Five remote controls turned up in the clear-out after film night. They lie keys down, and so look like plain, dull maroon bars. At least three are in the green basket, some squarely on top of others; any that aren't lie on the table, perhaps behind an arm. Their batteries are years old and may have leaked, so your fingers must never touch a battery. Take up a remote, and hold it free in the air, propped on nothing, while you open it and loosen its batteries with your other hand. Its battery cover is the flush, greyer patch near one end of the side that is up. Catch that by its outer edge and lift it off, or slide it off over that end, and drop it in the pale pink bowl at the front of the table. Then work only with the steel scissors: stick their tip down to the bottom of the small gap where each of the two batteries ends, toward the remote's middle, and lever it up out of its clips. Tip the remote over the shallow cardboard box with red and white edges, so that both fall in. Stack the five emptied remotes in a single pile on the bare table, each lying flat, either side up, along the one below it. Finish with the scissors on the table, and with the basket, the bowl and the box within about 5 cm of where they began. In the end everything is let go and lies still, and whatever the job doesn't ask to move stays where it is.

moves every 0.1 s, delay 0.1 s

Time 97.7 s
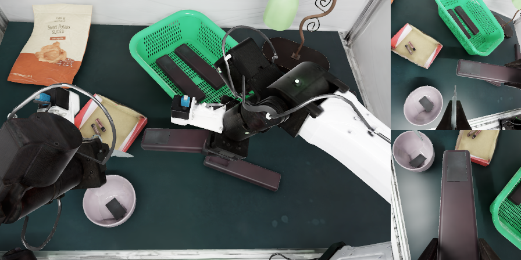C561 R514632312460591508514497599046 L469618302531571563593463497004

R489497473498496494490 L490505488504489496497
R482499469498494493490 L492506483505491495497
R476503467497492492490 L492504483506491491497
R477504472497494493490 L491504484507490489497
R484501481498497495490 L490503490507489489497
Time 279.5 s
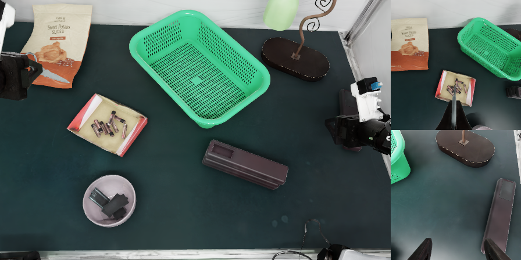C561 R601655339485573567598504518063 L436608339528566570596485476004

R537503503501519497500
R537504503500519497500
R531503502500516497500
R528501502501514497500
R526498503502512497500
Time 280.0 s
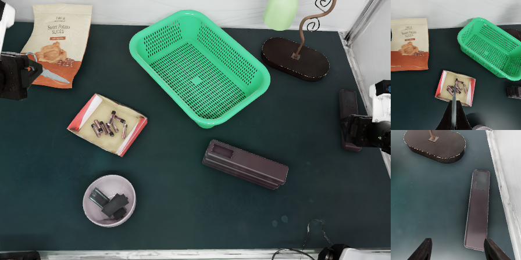C561 R610657339497574567600503500063 L436608339528566570596485476004

R525498503502512497500
R523498504502510497500
R521497504502510497500
R522496504502509496500
R522495505502509496500
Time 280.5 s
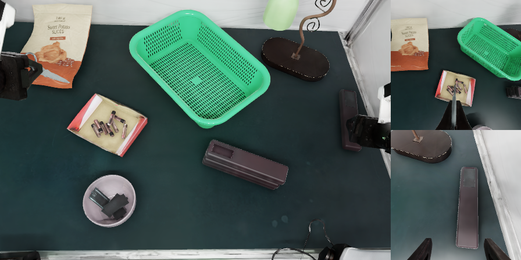C561 R615658339503574567600504491063 L436608339528566570596485476004

R521494505502509496500
R518493506503507496500
R516490506503506496500
R515490507504505496500
R514490506503505496500
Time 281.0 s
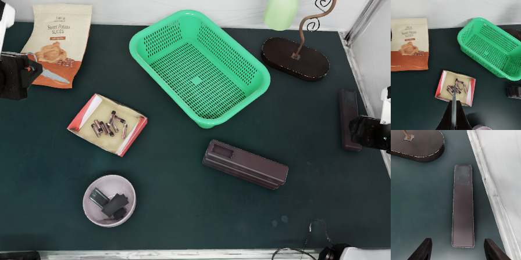C561 R617659338506575566599504487063 L436608339528566570596485476004

R513490506503504496500
R513490506503504496500
R511491506503503496500
R508495504502502497500
R504498502
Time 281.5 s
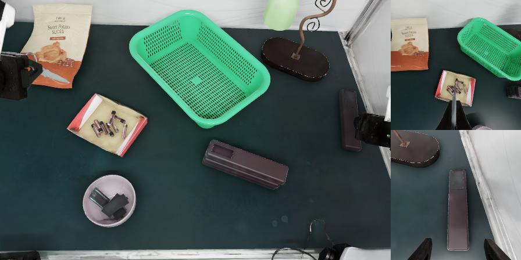C561 R620657339510573567599501484063 L436608339528566570596485476004

hold
hold
hold
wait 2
R499510505
R500520510
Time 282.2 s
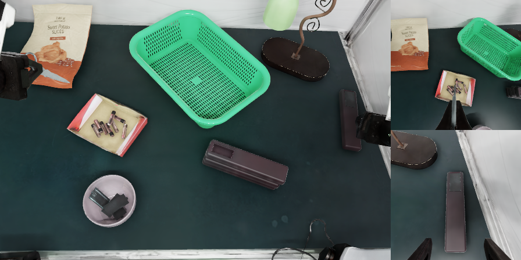C561 R621657340511573567599500483063 L436608339528566570596485476004

R500533513
R499537513
R495536511
R494524506
R495519503
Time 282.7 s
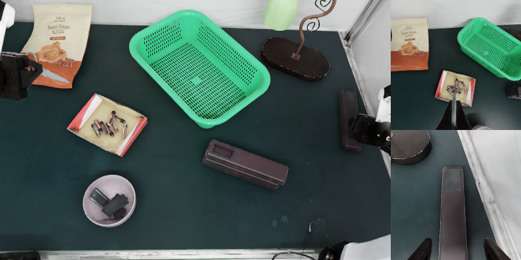C561 R623668345511574567598501482063 L436608339528566570596485476004

R496517500
R494521498
R493523496
R493520496
R493517496
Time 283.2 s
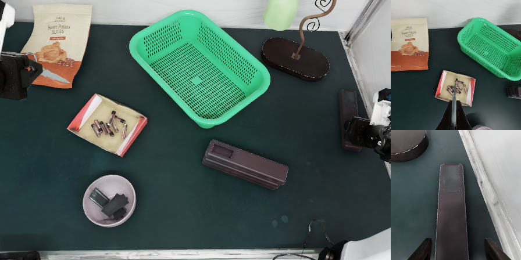C561 R623673346512572568598500482063 L436608339528566570596485476004

R492517496
R492518495
R491518495
R491515495
R491512494
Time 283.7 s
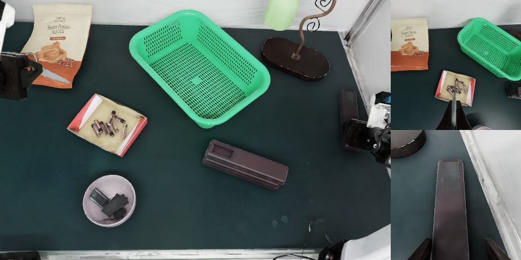C561 R624676347513572568598500482063 L436608339528566570596485476004

R491510494
R491510493
R491511493
R491511493498499502500
R492509494
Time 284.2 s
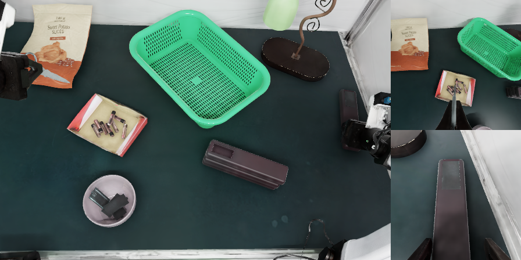C561 R623677346513572569598500482063 L436608339528566570596485476004

R495506497
R498502500
hold
hold
hold
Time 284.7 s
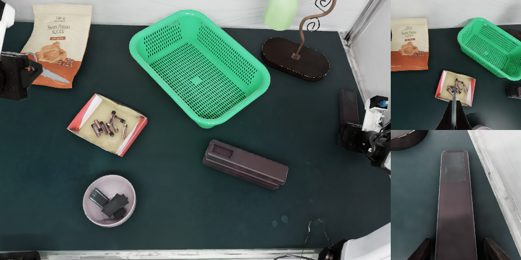C561 R622679345512573568598500483063 L436608339528566570596485476004

hold
R500502500500500500460
R500504500500500500460
R500503500500500500460
R500503499500500500460
